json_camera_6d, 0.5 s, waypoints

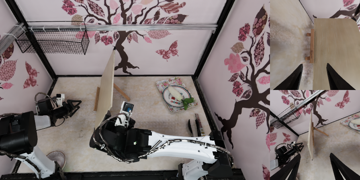R -75 106 625, -18 -49 85, 90 27 34, 74. L -349 93 916, 65 -31 69, 44 -59 -68, 59. Camera 873, 1 -64 -77
{"right": {"position": [-0.075, 0.106, 0.625], "rotation": [0.394, -0.830, -0.396, 0.902, 0.266, 0.341], "gripper": 0.074}, "left": {"position": [-0.349, 0.093, 0.916], "rotation": [-0.619, -0.743, 0.253, 0.437, -0.594, -0.675], "gripper": 0.059}}

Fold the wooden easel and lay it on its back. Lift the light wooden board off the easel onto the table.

{"right": {"position": [-0.110, 0.088, 0.659], "rotation": [0.384, -0.832, -0.400, 0.907, 0.259, 0.331], "gripper": 0.053}, "left": {"position": [-0.314, 0.077, 0.968], "rotation": [-0.616, -0.745, 0.256, 0.443, -0.596, -0.670], "gripper": 0.049}}
